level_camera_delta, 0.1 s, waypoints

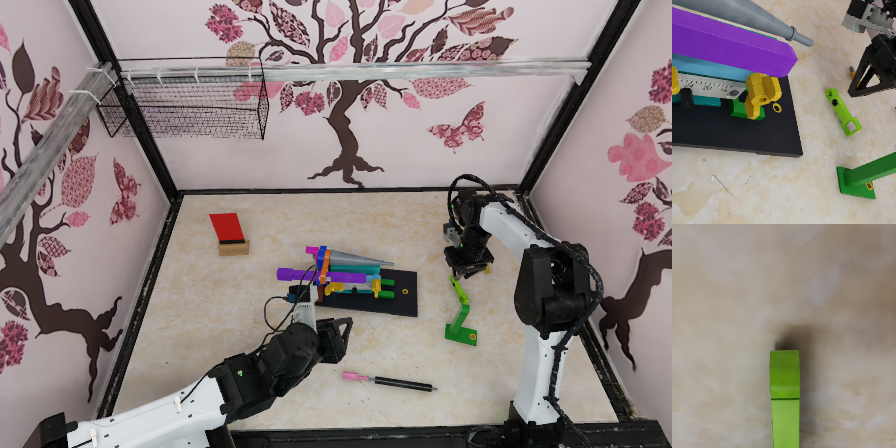R 321 832 517, 1 100 -8, 98 0 21, 23. L 2 707 326, 56 43 71, 77 -59 -25, 38. Camera 894, 0 77 64, 100 0 0

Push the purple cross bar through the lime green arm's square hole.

R499484501504500500499 L500500500501500501499
